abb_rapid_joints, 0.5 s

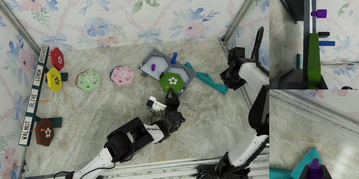R joints -13 112 82 -44 19 49, 397 -461 70, 15 -38 -91, -92 -40 2, 19. L joints -62 145 81 65 -54 -88, 378 -144 86, 99 -16 0, 0 0 100, 15. Camera 3 52 853, 47 -2 -88, -9 -100 -2
T_ROB_R: MoveAbsJ [-13.4,112.3,81.7,-43.9,19.1,49.4], vmax, fine, tool0;
T_ROB_R: g_MoveTo 19.5;
T_ROB_L: MoveAbsJ [-62.5,144.8,81.5,65.1,-54.3,-88.4], vmax, fine, tool0;
T_ROB_L: g_MoveTo 15.0;

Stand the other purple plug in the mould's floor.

T_ROB_R: MoveAbsJ [-10.8,109.2,87.8,-53.2,18.3,46.6], vmax, fine, tool0;
T_ROB_R: g_MoveTo 0.0;
T_ROB_L: MoveAbsJ [-63.8,140.3,74.8,66.8,-55.5,-87.7], vmax, fine, tool0;
T_ROB_L: g_MoveTo 0.0;
